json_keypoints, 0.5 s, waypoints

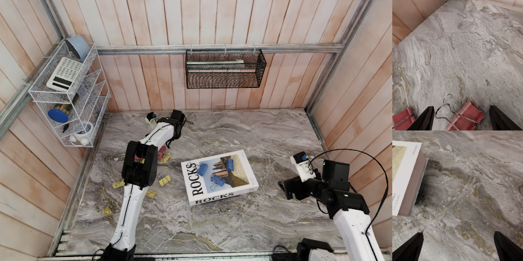R 248 -296 149, 65 23 -72, 33 -94 -1, 88. L 543 264 37, 38 67 -64, 70 -66 -27, 65. Camera -118 60 886, 64 -1 -77, -3 -100 -1
{"right": {"points": [169.4, -323.8, 235.7, 229.7, -244.6, 149.5, 265.7, -346.8, 148.9]}, "left": {"points": [498.1, 184.2, 114.7, 573.4, 235.8, 25.9, 513.6, 292.1, 49.0]}}

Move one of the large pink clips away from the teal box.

{"right": {"points": [169.4, -323.7, 235.9, 229.8, -244.7, 149.6, 265.8, -346.9, 149.2]}, "left": {"points": [495.5, 187.7, 162.4, 580.1, 229.0, 70.3, 505.9, 302.7, 99.1]}}
